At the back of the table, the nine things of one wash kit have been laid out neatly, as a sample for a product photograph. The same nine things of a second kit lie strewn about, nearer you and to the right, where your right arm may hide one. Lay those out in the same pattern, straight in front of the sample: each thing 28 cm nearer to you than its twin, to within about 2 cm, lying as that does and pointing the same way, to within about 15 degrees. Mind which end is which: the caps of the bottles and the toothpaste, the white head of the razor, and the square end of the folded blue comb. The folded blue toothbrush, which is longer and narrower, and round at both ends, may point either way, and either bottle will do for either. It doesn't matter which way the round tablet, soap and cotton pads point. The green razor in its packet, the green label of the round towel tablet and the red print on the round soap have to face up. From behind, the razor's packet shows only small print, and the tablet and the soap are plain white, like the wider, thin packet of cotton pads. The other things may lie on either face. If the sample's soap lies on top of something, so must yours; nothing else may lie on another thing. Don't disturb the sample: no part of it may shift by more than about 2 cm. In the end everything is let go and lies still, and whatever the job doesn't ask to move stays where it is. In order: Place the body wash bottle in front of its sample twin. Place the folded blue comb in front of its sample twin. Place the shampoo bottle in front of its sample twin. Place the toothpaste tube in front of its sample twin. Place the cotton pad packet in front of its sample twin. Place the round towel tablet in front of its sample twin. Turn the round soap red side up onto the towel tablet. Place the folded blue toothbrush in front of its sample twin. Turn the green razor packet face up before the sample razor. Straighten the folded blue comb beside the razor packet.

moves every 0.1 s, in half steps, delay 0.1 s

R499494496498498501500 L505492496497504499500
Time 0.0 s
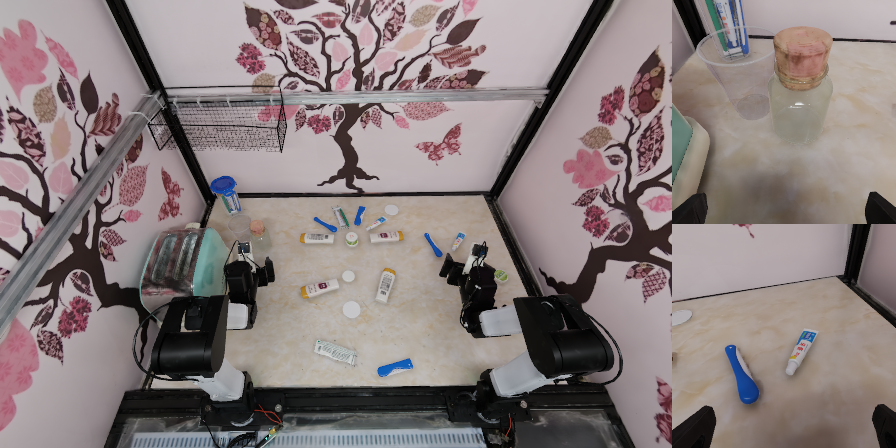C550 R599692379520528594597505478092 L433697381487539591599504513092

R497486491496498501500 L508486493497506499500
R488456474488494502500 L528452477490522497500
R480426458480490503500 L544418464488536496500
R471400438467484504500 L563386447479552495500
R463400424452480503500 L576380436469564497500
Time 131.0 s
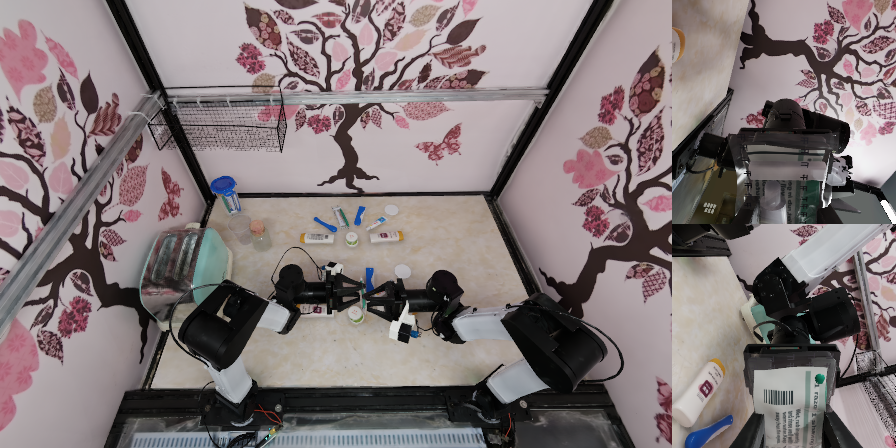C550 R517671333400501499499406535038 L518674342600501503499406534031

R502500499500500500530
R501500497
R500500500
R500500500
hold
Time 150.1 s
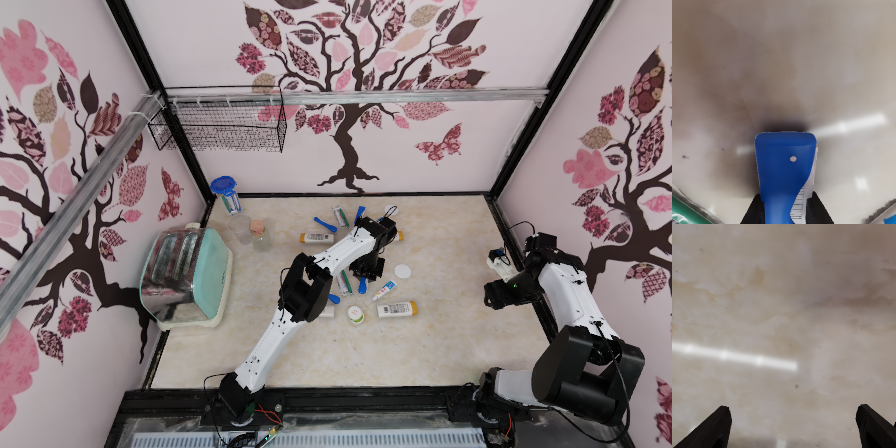C550 R612690342497599516598500519074 L522714372499600499597500474024

L504504505
L503504503
L501504502
hold
hold
L497504499
L499504498
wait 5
L500502500500500500514
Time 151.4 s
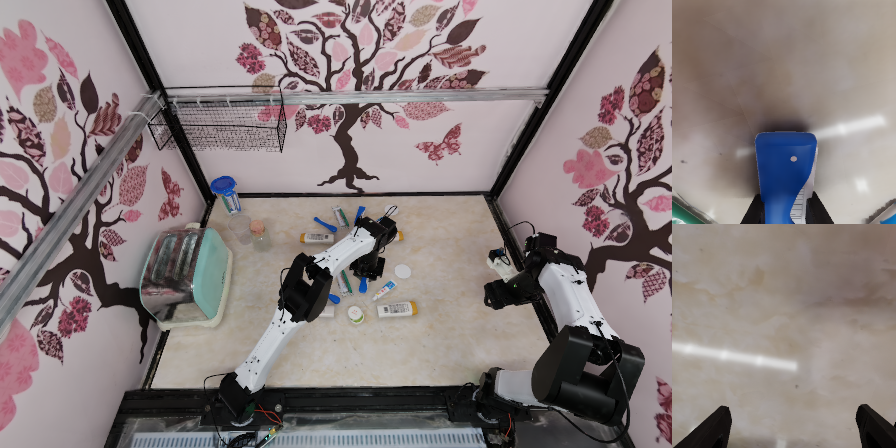C550 R612690342497599516598500519074 L523714373500600500596500473024

L500502500500500500511
L500502500500500500509
hold
hold
hold
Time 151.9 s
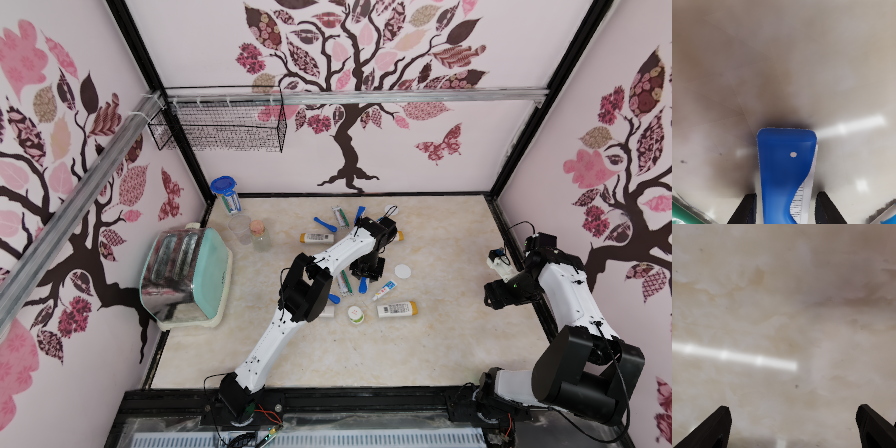C550 R612690342497599516598500519074 L523714373500600500596500473035

L499492498
L499480498
L500466500
L501450502
L500452500
L496466495
L487466483501500502540
L487452477508500499540
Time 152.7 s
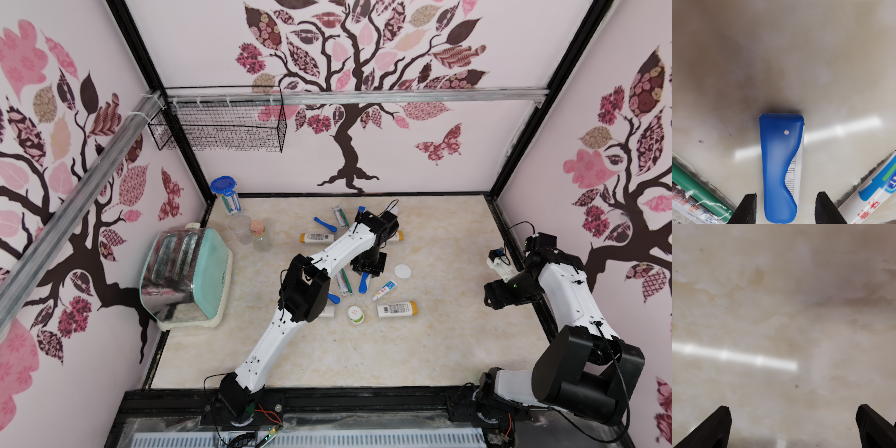C550 R612690342497599516598500519074 L524708373501600501596499473044

L482412462524498495526
L487366458541498489506
L491330459556498484500
L496320461561498480500
L491332463560494482500
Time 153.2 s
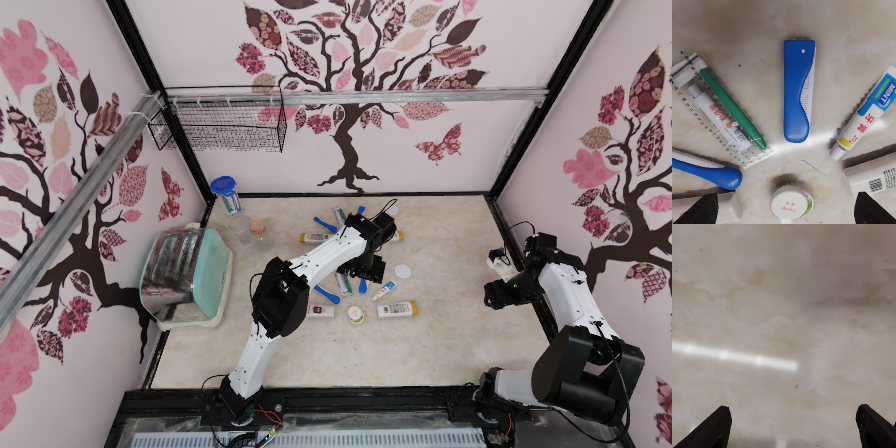C550 R612690342497599516598500519074 L517690362503599514596501472080

L482346462557492487500
L479368467552490490500
L480382469546490492500
L484416487535490496500
L489446498525490497500
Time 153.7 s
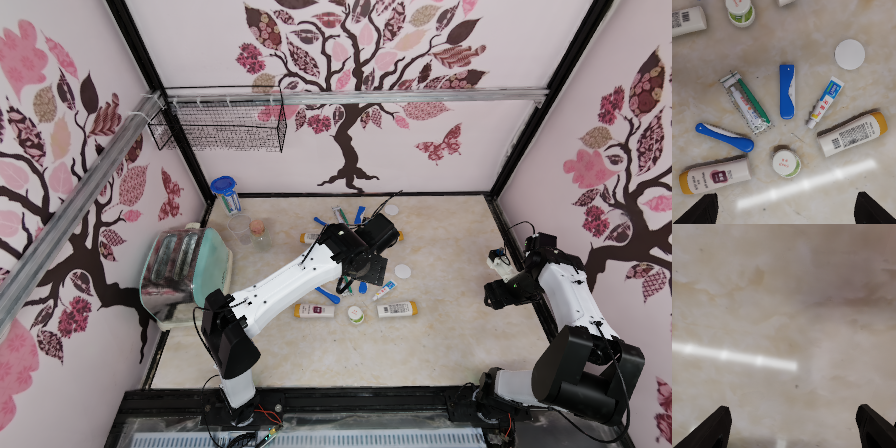C550 R612690342497599516598500519074 L515661352513589543596500472080

L491476505515492501500
L494486507511494500500
L496488506509494501500
L496486506508494499500
L498484507508496499500
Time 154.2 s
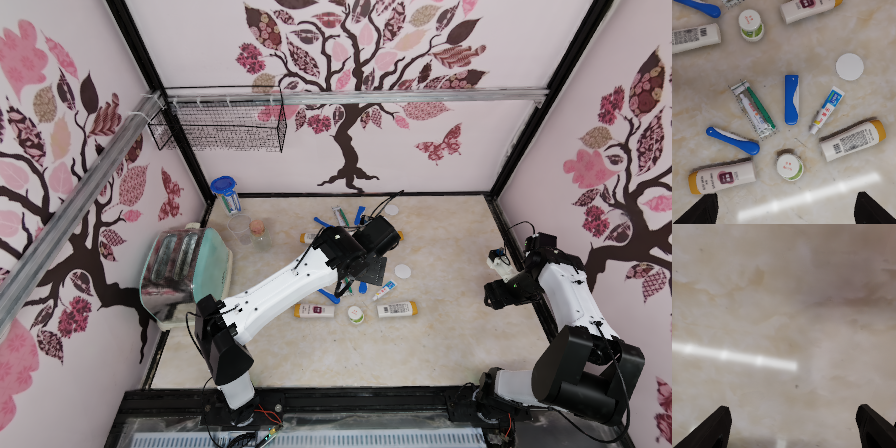C550 R612690342497599516598500519074 L514659351512587548596502474080

L498484505508496497500
L500484504506498498500
L501486504506498498500
L503490501
L505492502
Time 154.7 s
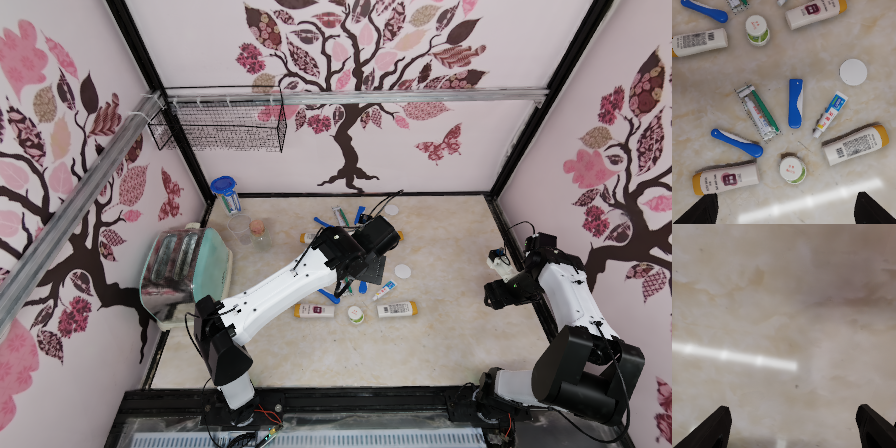C550 R612690342497599516598500519074 L513658352510586551597503476080

L503492503
L503494503
L503496501
hold
hold
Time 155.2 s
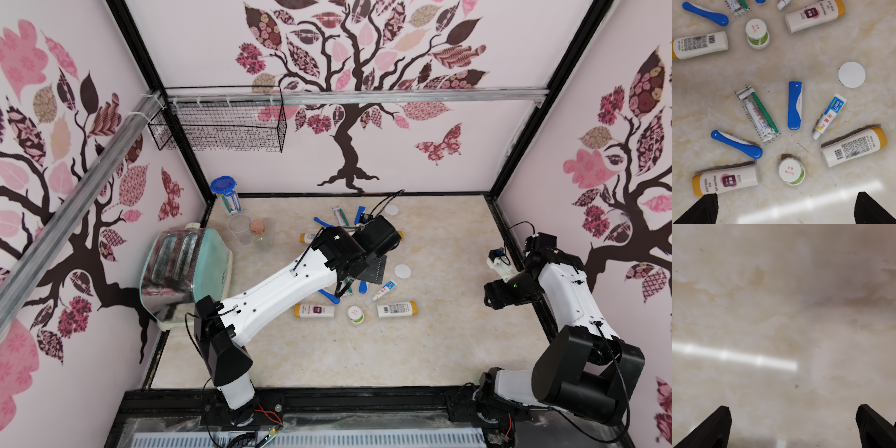C550 R612690342497599516598500519074 L514657352511585551597503476080

hold
hold
hold
hold
hold
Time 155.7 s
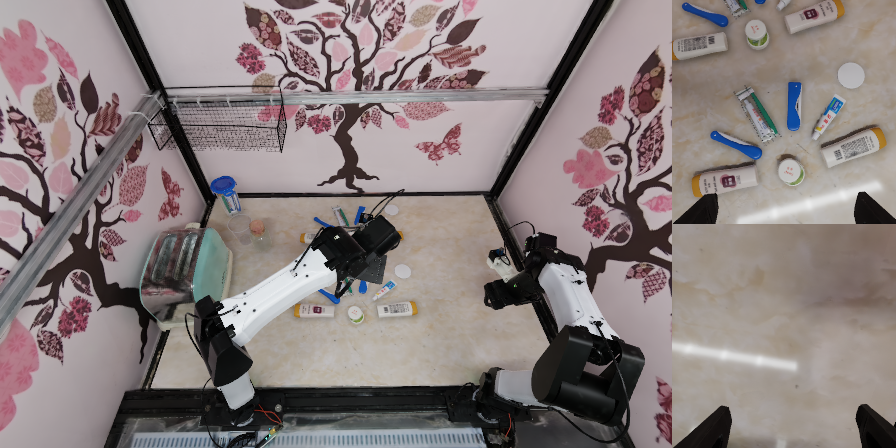C550 R612690342497599516598500519074 L514657352511585552597502476080

hold
hold
hold
hold
hold
